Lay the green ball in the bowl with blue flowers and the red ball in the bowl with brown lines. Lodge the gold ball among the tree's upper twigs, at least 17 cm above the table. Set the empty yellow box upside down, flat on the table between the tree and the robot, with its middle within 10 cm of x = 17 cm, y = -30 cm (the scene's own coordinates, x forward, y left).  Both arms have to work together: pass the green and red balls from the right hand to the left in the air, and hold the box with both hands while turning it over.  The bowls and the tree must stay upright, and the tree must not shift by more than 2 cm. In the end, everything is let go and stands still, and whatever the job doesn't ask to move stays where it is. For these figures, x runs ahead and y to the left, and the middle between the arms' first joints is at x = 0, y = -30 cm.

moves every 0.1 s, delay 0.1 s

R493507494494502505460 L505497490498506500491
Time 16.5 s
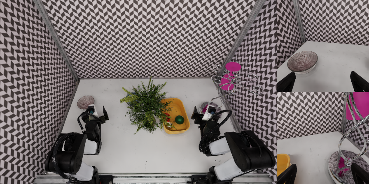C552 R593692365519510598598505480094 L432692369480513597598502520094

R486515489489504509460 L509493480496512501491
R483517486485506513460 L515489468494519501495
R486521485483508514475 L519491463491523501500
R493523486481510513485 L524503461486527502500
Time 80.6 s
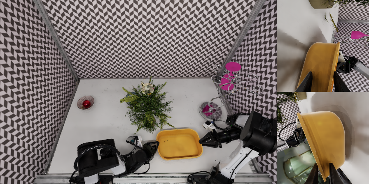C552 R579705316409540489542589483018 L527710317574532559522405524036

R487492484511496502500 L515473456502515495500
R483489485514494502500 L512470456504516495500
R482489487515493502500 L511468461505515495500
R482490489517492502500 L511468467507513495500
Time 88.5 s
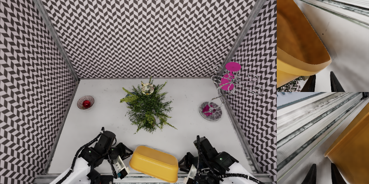C552 R549718286435576497432444548023 L486711305569569519436572473024

R481479539521500511500 L504504489494506498500
R482477536522500512500 L504501490495505497500
R482476535522500512500 L503501490495504498500
R482477534521501512500 L503501490495503498500
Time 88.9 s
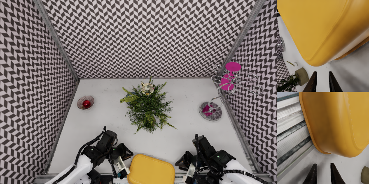C552 R548719288435576497432444547021 L486713305569571515434570473021

R483477534520501512500 L503501490495503498500
R484478532519501511500 L502501491496503498500
R485481528517500509500 L501502493496502499500
R486482523515500508500 L500502495
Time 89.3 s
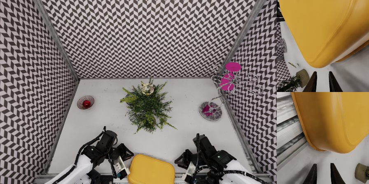C552 R547717291433574502434439544021 L487712303571569512435571473021

R488485520513500507500 L499503496
R491487517510500506500 L498503497
R493490514508500504500 L498503498
R494493510506500503500 L499502499
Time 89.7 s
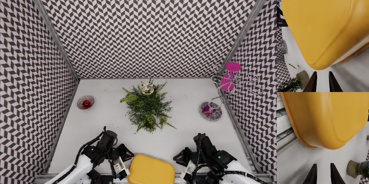C552 R545715295430571508437433539021 L488712303572569511436571473021

R496496506504500502500 L499502499
R498499504
hold
R501502499
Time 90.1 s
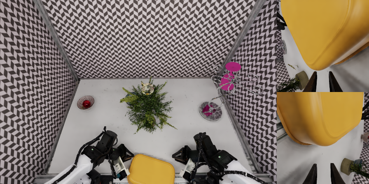C552 R543713297428568512439429535021 L487713302572569510435571472021

R501502498
R501502498
R501502498
R502502499
R502502499
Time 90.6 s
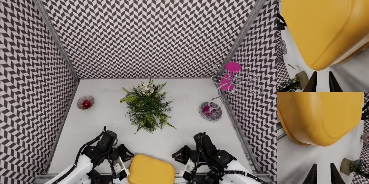C552 R543713297428568511439429535021 L487713302572569510435571472021

R502502499
R502502499
R501502499
R507495499497505494500 L494502501499494502500
R512488498496510488500 L489503502497489504500
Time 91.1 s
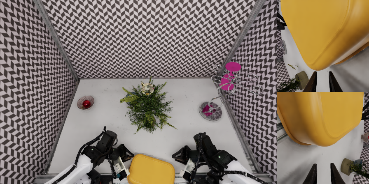C552 R544713297428569511439430536021 L487713302571569510435571472021

R513482495495511485500 L482504502495484506500
R513482492494512484500 L478504503493481507500
R514488487491512483500 L474507500491482511500
R515492483490512481500 L471509497488484514500
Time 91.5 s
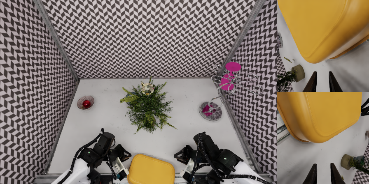C552 R545706295437576514434437542021 L483713303567572518437568463021

R515491472489512477500 L473508490486490516500
R514490463488513473500 L476501487485495515500
R516496458488516471500 L487497481484500512500
R518502460490521471500 L495497477482504509500
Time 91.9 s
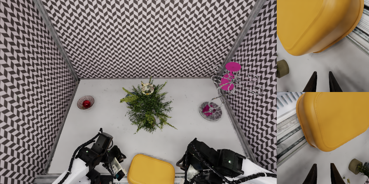C552 R546701282454588505423457547021 L475716300554583513432553449021

R519512464494525474500 L503497478486506505500
R517517466497526479500 L509496482489506502500
R508525479501523491500 L511496488493504499500
R499530490504520502500 L513495493496501498500
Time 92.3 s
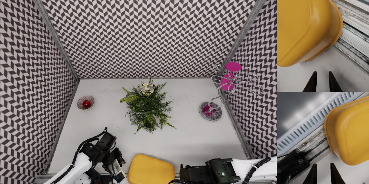C552 R551705267480598501420483558021 L474717293548588498425540448021

R490531502504515508500 L514495498498499497500
R480524506504509511500 L515496499499499497500
R471513507502505511500 L514498501500498498500
R469509507502502509500 L513500501500497498500
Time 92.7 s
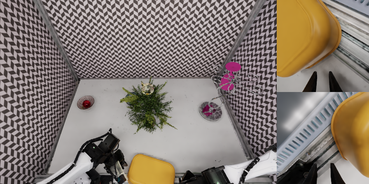C552 R551714266480598507428480566021 L477717290548587494423539449021

R467501507502502510500 L514497502500498496500
R468496505502500512500 L515494502500498494500
R467489504503500515500 L516490503500500492500
R466484504503500517500 L517488501499501490500
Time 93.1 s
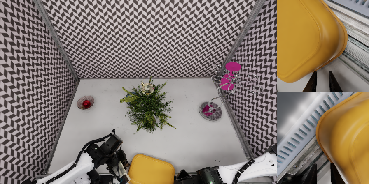C552 R544716267474596508432476569021 L480717290550586495425541448021

R468485508503500517500 L517488503499501490500
R468484512502499519500 L517488506499500489500
R468483517502499521500 L517488510499500488500
R468482521502498522500 L517487512500499488500
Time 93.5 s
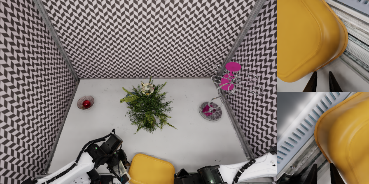C552 R544716269472596508433474570021 L480717291550586496426540447020

R468482523503496523500 L517486514500500487500
R468481526503494523500 L517485515501500486500
R468480529504492524500 L517485518501500486500
R469479531505491525500 L519484519502500485500
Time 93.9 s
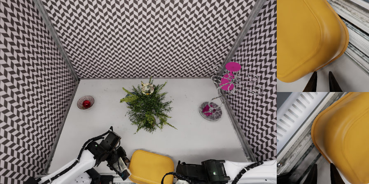C552 R544716276465593508437470572021 L480718296552586498430541441020

R471479533507489525500 L519484520502501485500
R471479534508487525500 L519482523503500485500
R472479536509486525500 L519482525504500485500
R474479537509485524500 L519480527505499485500
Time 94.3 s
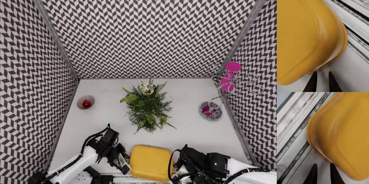C552 R545716287456589509442464573021 L480720300554584499434541437020

R476480535510484523500 L519480528506499485500
R477482534510484522500 L519479528506499486500
R479485530509484520500 L519480527506499487500
R481486528508485519500 L518480526506499487500
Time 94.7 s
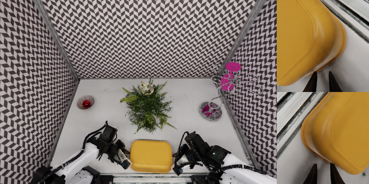C552 R545715298447584512446456572021 L480720306557582503440544433020

R482486525507486517500 L518480525506499487500
R483485524508488516500 L517480524505499487500
R485485522508490514500 L516481521505500489500
R486485522508491513500 L515482519504500489500
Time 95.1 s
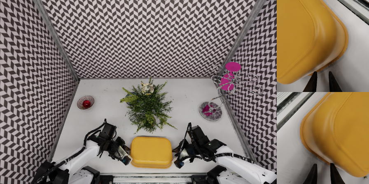C552 R546718305442581508446454570021 L481720311559580507444547432020

R486484517507492511500 L515482514503501490500
R486484512507492510500 L514482512503501491500
R486484507506493510500 L514483509503502491500
R486484506505493510500 L514483509503502491500
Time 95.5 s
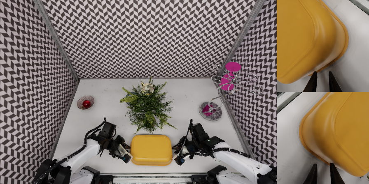C552 R546718308440579508446452568021 L481720313560580508445548431020

R486485505505494510500 L514483509503502491500
R486485505505494509500 L514483509503502491500
R486485505504495509500 L514483508503502492500
R486486504504495509500 L513485506503503492500
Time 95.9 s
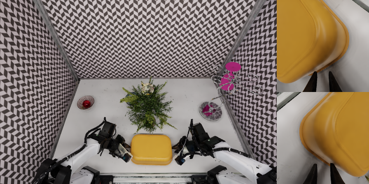C552 R546718308439579509445450567021 L481719314560579508446548431020

R486486504503495509500 L513486504503503492500
R486486504503495509500 L513486504503503492500
R486486503503495509500 L513486503503503492500
R486486503503495509500 L513486503503503492500
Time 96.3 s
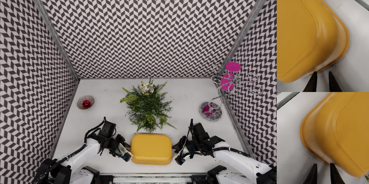C552 R546718309439579509445450567021 L481719314560579509447548431020

R486486503503495509500 L513487503503504492500
R495487502502497507500 L503488503502502495500
R503489501501498504500 L492489503502501497500
R513490499499501502500 L481486503500497499500
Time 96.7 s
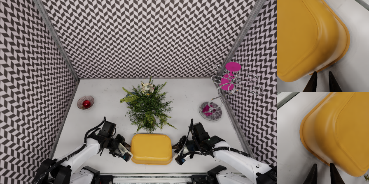C552 R546717309438578509445449566021 L481718314561579509447549431020

R524495495497505497500 L470486500498493502500
R532490491490514498500 L465477495492485500500
R534483488484522500500 L463468491486480497500
R528476488482524504540 L472468487483480495540
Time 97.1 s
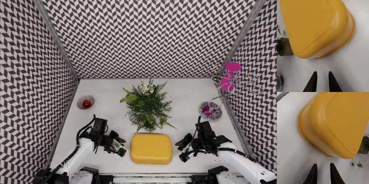C552 R551712312437576516453446570021 L473710319562576519458553426020

R520475486479523506540 L482474483481482494540
R514479483477521507540 L492490478483489496540
R512481483477521508534 L497499480486494498535
R508490484481515506525 L498502485490497499525
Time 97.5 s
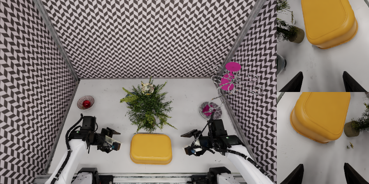C552 R557702313436573523473451583077 L468702319563574523474548416077

R504498484485510503508 L498503489492498500508
R501504485488505501500 L497503491494498501500
R501505488490503500500 L497503492494498501500
R502505490492503500500 L497503494495498501500
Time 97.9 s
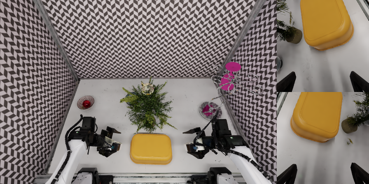C552 R558699312435573523483457588093 L468702316564574520476544413093

R502504491493502500500 L498502496497499501500
R502503493495502500500 L498501498
R501503495496501500500
R501502497
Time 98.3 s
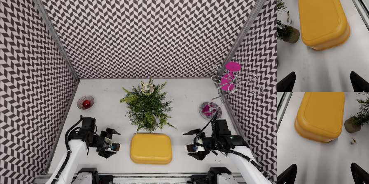C552 R558699309435573520484461591093 L468702315564575518477540412093

hold
hold
hold
hold
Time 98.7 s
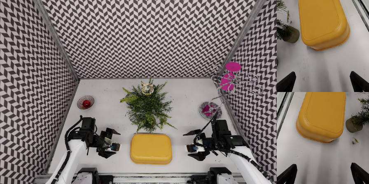C552 R558700309435574519485463592093 L467702315564575518477540411093

hold
hold
hold
hold
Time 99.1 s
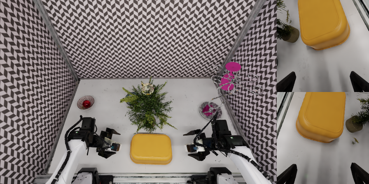C552 R559700309435574519485463592093 L467702315563575518477540411093

hold
hold
hold
hold
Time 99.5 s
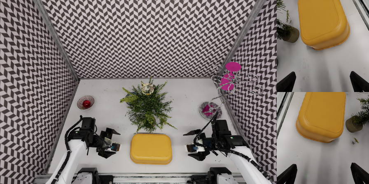C552 R559700309435574519485463592093 L467702315563575518476540412093

hold
hold
hold
hold
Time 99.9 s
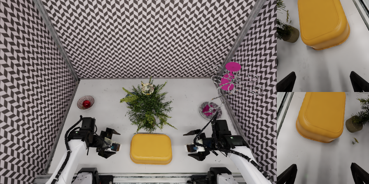C552 R559700309435574519485463592093 L467702315563575518476540412093

done
